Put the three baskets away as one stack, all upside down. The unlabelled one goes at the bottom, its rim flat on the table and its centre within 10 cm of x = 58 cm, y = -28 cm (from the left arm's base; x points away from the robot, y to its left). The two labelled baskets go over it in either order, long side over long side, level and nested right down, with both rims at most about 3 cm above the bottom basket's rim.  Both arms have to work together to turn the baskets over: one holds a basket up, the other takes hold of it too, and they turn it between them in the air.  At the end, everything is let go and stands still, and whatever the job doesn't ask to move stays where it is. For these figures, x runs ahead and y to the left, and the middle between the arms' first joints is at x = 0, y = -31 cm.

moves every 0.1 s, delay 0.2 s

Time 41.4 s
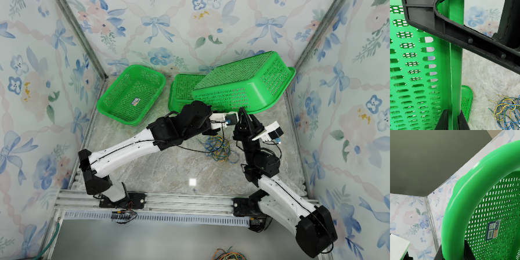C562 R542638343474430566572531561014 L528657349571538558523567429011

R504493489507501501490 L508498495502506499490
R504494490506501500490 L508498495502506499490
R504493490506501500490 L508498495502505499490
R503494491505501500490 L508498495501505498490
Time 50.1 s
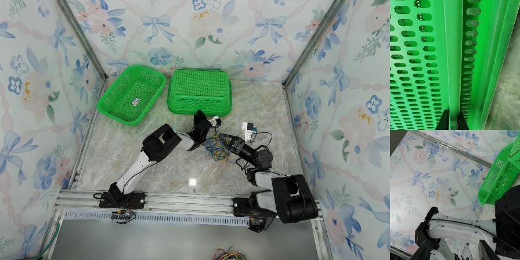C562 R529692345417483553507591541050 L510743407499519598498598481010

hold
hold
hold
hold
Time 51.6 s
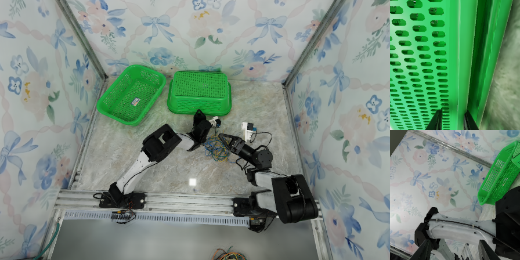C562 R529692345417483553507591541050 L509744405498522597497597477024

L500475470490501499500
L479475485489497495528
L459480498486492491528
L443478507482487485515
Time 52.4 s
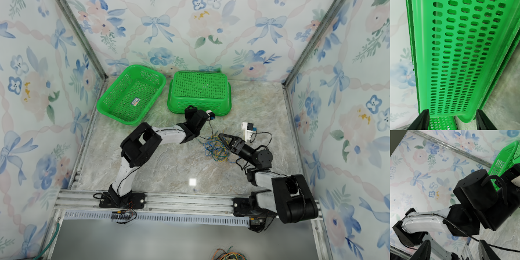C562 R529692345417483553507591541050 L492728402491546588519588456051

L446472508476481476500
L443483508475481476500
L441490508474481476500
L444502511474481475500
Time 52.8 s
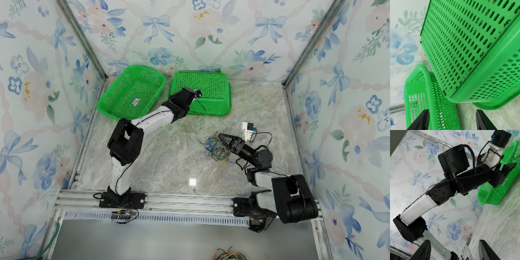C562 R529692345417483553507591541050 L477714413488562577548572450051

L449517514473482475500
L460537511472484478500
L468545506473486480500
L481542498477489483500
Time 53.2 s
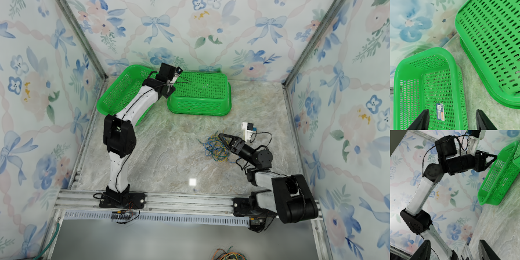C562 R529692345417483553507591541050 L460708425491575566574549454051

L489532494482491486500
L496521489486495491500
L498513489490497494500
L498511488492498496500
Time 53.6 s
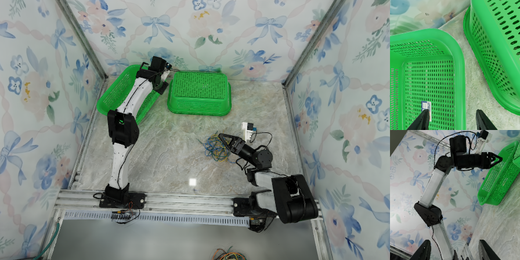C562 R529692345417483553507591541050 L455717429494584553583533456051

L497510490493498498500
L496510491493499498500
L496510491494499499500
L496509493495499499500
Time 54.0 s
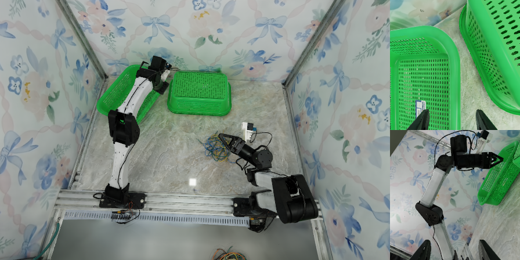C562 R529692345417483553507591541050 L456717427496586551584530456051

L496507495496499499500
L497506497497499500500
L499504498
L500501500
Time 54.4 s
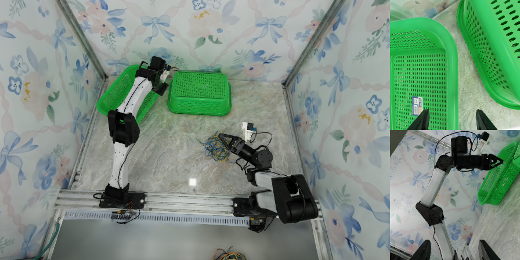C562 R529692345417483553507591541050 L454719426496588547585528455051

L501497501
L501495502
L501495502
L501496502
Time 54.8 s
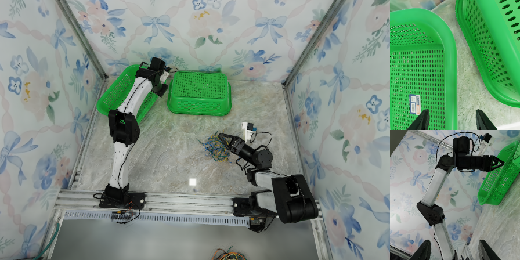C562 R529692345417483553507591541050 L454720425496589546585527455051

L501497501
L501498501
L501498501
L501498501
L501498501
L499508508
L496518515501499500500
L496529521
L494539522
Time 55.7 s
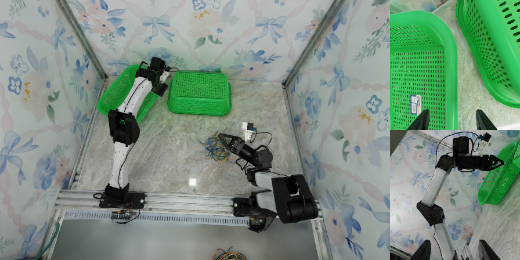C562 R529692345417483553507591541050 L455720427496588547585528456051

L493537518
L494527514
L496512511
L498502509
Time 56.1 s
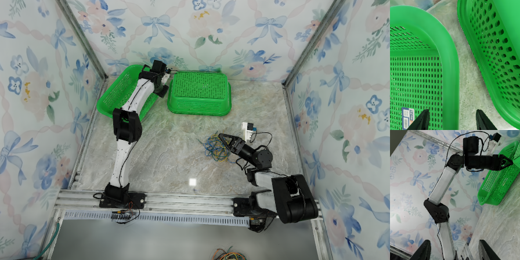C562 R529692345417483553507591541050 L453732431495589545586527456051

L498500506
L498503504
L497505502
L497505502
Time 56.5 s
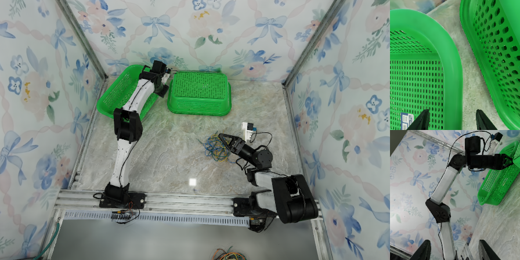C562 R529692345417483553507591541050 L454731433495588547586528457051

L497506501
L498506501
L499505500
L500504500
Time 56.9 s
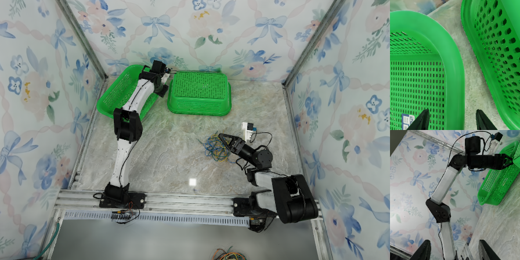C562 R529692345417483553507591541050 L453731433495588548586528457051

L500502499
hold
hold
hold
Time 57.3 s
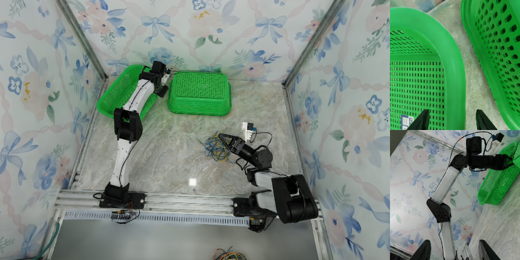C562 R529692345417483553507591541050 L453732434495588547586528457051

hold
R498498502 L500500499499500499460
R495497503 L500500499500500499460
R492495507 L500500499500500500467
R489492510 L499500499500499500486
R488489513 L499500499500499500486
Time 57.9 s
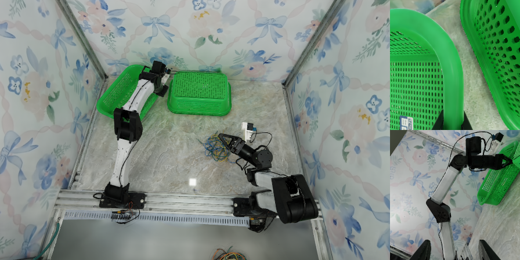C562 R528693345417483553507591540050 L453732434496588547586528456015

R488490514500501501500 L499500499500499500486
R487492515 L499489499
R487492515 L499478499
R487491515499502501500 L505463493
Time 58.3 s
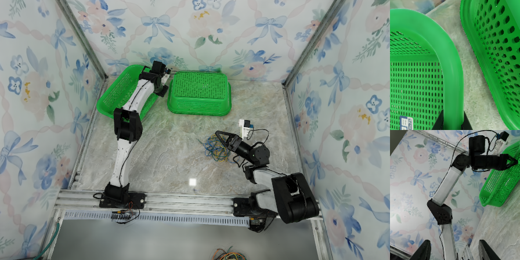C562 R524690348417482552507591541050 L453732434496588547586528456015

R488490515 L509452487502498500490
R488491515499503501500 L516445477503499499490
R488491515499503501500 L521440470503499499490
R487491514499503501500 L532426467507501497490
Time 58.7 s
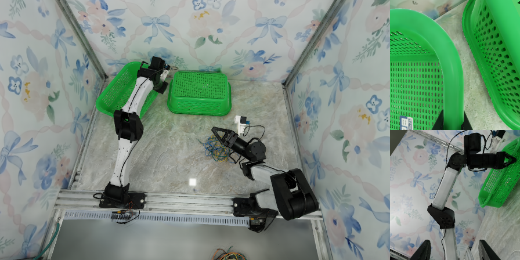C562 R520688351417482553506591541050 L454726432497588547587525458015

R487491515 L538414468511503495490
R487491515 L539413467512504493490
R487491515 L538419467511505492490
R487491514499503501500 L540431466509505490490
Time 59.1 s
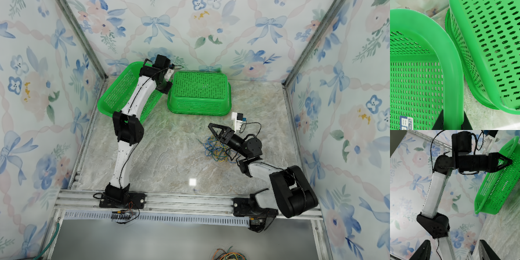C562 R517686355418482554506591541050 L465710423503587549586523455015

R486491513499503501500 L542439465507506489490
R486490513499503501500 L547442465507507487490
R487490514500503500500 L549441464508508485490
R487490514500503500500 L551440464509509485490
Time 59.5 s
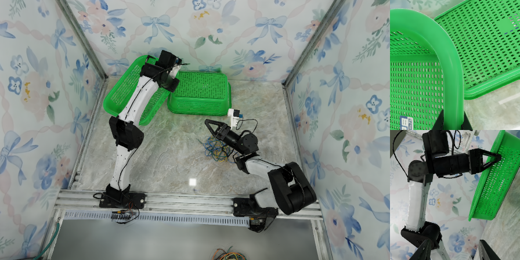C562 R513684358419481555506591540050 L478696414515584553585516451015

R487491514500503500500 L553440464510509484490
R486491513499503500500 L555443464511509486490
R486491514499503500500 L556449463511508487490
R487491512 L550455464510507490490
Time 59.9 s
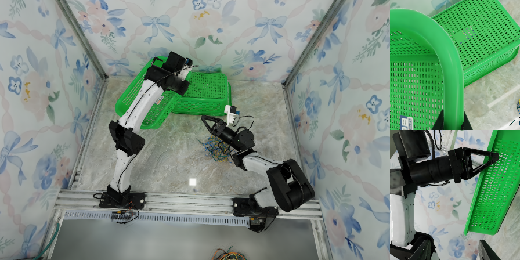C562 R509681361420481556507591540050 L493687403529580552582507443015

R488492512 L543458467510506492490
R491494509 L530461476510504493490
R492495508 L519463482510501494490
R494495505 L507465491510499495490
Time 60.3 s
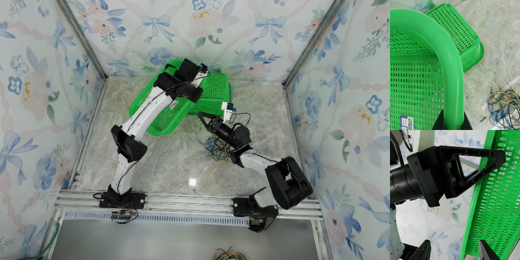C562 R506680364420482558508592539050 L509684391539578549576503435015

R495496504 L502464496510498496490
R496495503 L500464499510498496490
R496495502 L500464499510499496490
R496495502 L500464499510499495490
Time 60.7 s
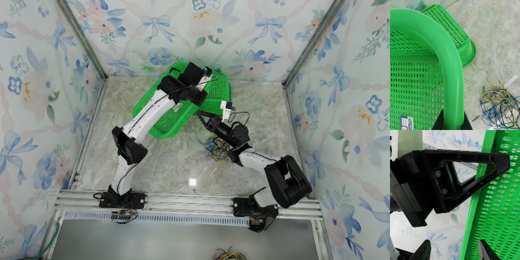C562 R506680365421482558508592539050 L510684389538578549576503435015

R496495502 L501464499510499495490
R497496502 L501466499509499495490
R499498501 L501473499507500496490
L501484500505500497490
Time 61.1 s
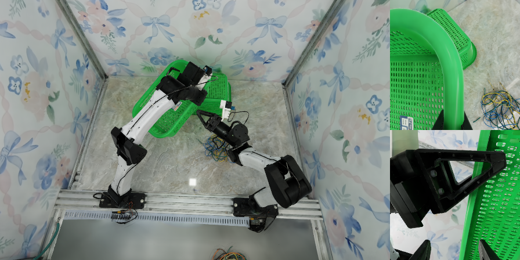C562 R505679366421482558508592539050 L510679388540575553577505436015

L500497501
L500506502
L501511501498500502490
L501511501497500502490
